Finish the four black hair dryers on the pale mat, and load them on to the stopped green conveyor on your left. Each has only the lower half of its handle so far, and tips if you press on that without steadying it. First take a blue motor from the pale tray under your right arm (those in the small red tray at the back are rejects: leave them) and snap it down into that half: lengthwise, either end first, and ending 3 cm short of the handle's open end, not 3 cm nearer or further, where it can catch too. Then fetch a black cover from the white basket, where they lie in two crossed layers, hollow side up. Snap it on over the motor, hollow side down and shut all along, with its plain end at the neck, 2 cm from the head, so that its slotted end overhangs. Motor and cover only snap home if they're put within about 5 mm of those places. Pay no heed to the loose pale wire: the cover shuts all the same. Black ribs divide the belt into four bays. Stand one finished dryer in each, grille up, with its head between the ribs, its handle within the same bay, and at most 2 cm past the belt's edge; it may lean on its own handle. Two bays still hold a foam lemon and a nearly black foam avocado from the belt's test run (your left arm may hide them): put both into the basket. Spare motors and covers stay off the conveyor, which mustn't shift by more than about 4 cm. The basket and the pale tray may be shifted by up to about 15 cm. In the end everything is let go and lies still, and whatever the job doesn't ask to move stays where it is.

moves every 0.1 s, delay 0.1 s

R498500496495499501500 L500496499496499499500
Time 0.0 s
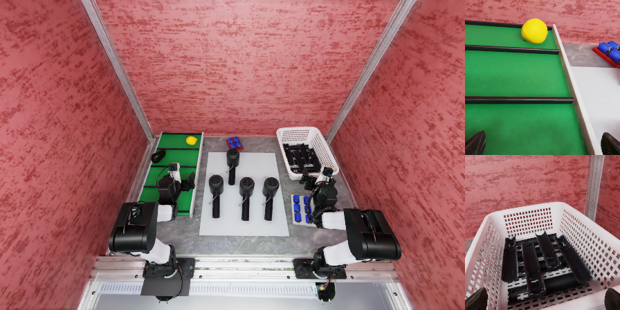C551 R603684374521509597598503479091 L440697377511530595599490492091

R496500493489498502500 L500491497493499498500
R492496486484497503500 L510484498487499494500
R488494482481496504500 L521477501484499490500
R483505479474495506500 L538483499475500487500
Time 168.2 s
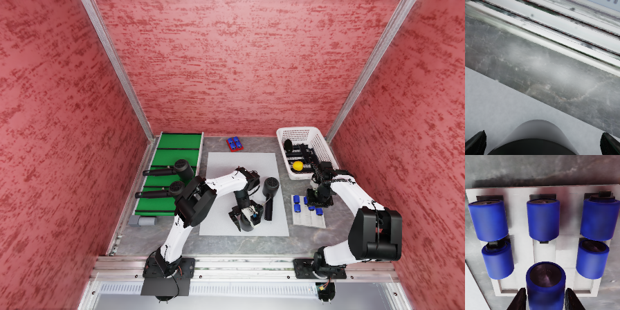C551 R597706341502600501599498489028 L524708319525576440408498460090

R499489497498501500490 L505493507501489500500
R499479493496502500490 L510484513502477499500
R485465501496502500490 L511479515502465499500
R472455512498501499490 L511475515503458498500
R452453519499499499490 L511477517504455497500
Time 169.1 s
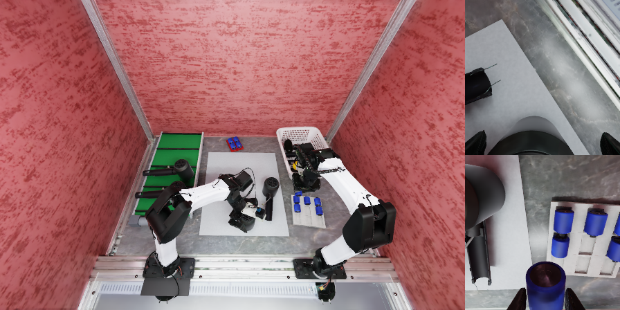C551 R572685351501600503600499499028 L524702322554578469455496411090

R425489510497496498490 L509491525504447497500
R424500507497495498490 L506492526504444497500
R423507505498494498490 L503494527504442497500
R423518504499492499490 L500495527504440497500
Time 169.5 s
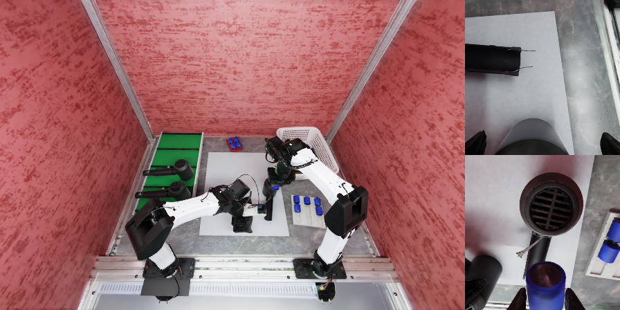C551 R545683355500600503599499510028 L523701323559580498500497400090

R421525504501491500490 L497496527505439496500
R426536503501490500490 L494500526505438496500
R429544502501489500490 L491504524505438496500
R451546499500491499490 L492505521504440495500
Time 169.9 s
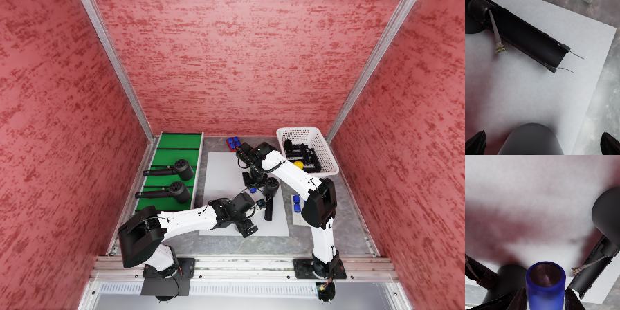C551 R521693355501600502597499524028 L522702325550581530550501413090

R470544498499494498490 L493507518505442495500
R487527499 L494512515504452496500
R494516501 L495516509504462496500
R495510501 L494516503501475496500
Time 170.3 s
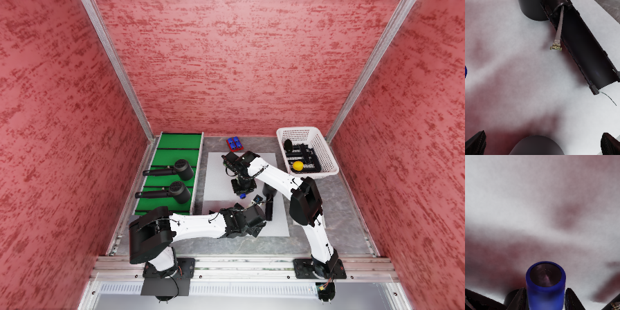C551 R515701354501600501596498529028 L521704328531578555583506445091

R496508500 L496514498500485497500
R497508499 L495513499500491499500
R497508499 L494513500500494500500
R497507499 L494514499500496501500
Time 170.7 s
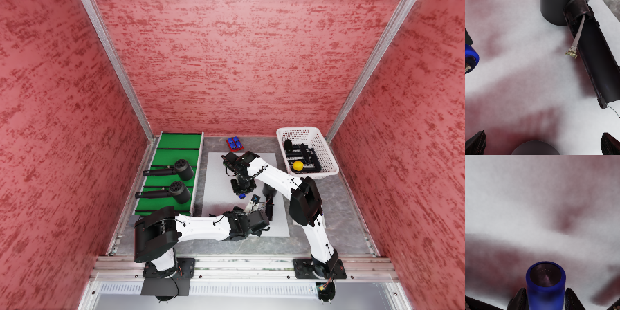C551 R514702354501600501596498529028 L521704327528576558589502454091

R497504499 L495514499500497502500
R498499500 L495514499500498502460
R498497501 L495514499499498502460
R499496502 L495515498499499502460
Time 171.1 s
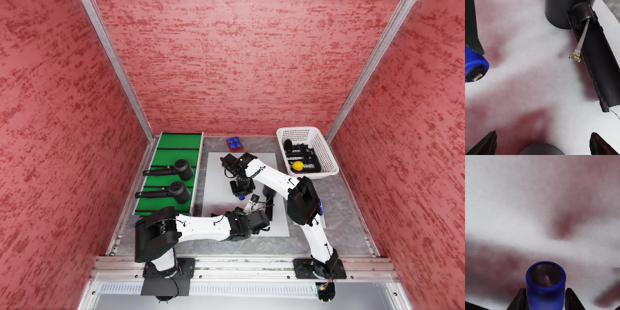C551 R514704354503600500595497530028 L521703328528575560590501457066

R500496502 L493517495497500503460
R501497501501502500490 L492520494497500503460
R502497500 L491522494497501503460
R502497500 L491522494497501504490
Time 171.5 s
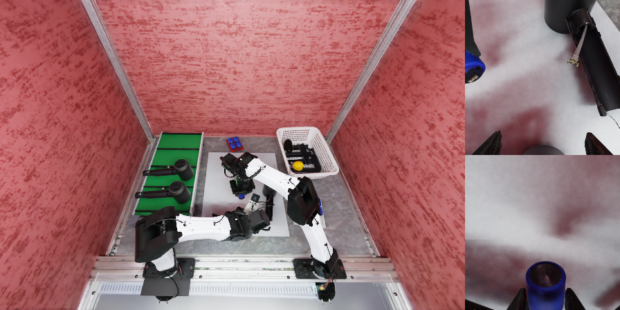C551 R514704354502600501596497529028 L521703328528574561590501457065

R501497499 L491523494496501504490
R501497499 L491523493496501505490
R501497499 L491523493496501505490
R501497499 L491523494496501505490
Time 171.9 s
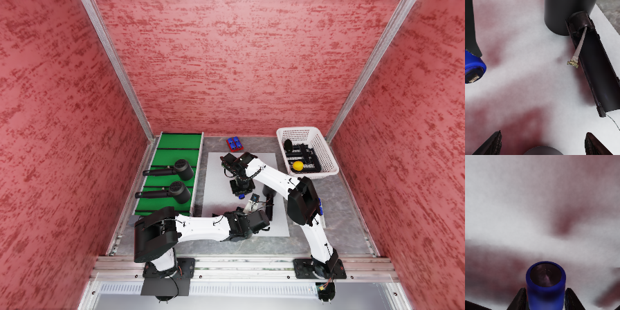C551 R514704354503600501596497528028 L521703328529574561590501457065

R501497499 L491523493496501505490
R501497499 L491523493496501505490
R501497499 L491523493496501505490
R501498500 L491523493496501505490
R501498500 L491523493496501505490
R500498500 L491523493496501505490
R500498500 L491523493496501505490
R500498500 L491523493496501505490
R500500500 L500500500500500500490
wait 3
R507493508499499499490 L501495500500500499527
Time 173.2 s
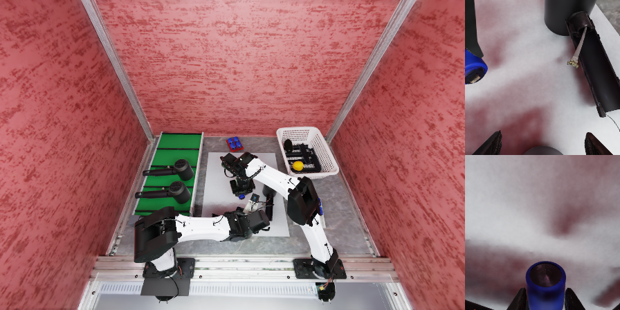C551 R514703354503600501596497528028 L521703328529574561590501457065

R513486515498498498490 L503488501500500499527
R514477531500498499490 L502489501500500499524
R515479542500499499490 L503487504502499498500
R514490541499500498490 L502487506503499498500
